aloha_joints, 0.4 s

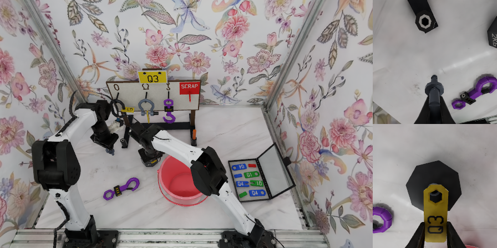R joints 52 137 127 -66 5 20, 327 98 85, 21 12 -97, 53 -85 0, 27. L joints -2 111 94 -75 0 22, 359 293 122, -1 1 -100, -41 -91 0, 11. Camera -130 -55 880, 64 0 -77, 0 -100 1
[-0.039, 1.937, 1.647, -1.303, -0.003, 0.391, 0.11, 0.915, 2.397, 2.210, -1.154, 0.088, 0.346, 0.29]

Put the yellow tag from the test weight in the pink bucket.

[-0.039, 1.937, 1.647, -1.303, -0.003, 0.391, 0.06, 0.916, 2.382, 2.198, -1.144, 0.090, 0.340, 0.00]
